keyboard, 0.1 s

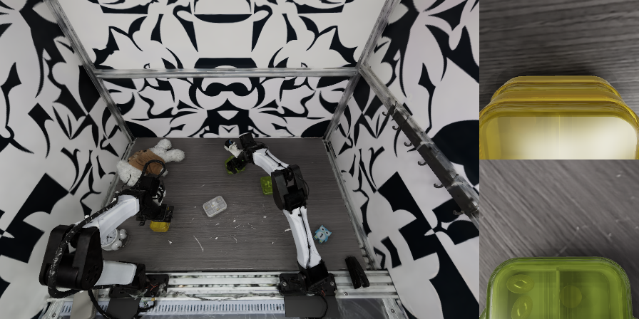R -22 849 658, -45 81 38, 65 0 76, 90. L -336 849 363, 0 99 16, 100 1 -6, 89. Camera 893, 0 78 62, 100 0 0

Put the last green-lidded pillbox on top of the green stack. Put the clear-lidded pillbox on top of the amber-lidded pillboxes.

L> z2
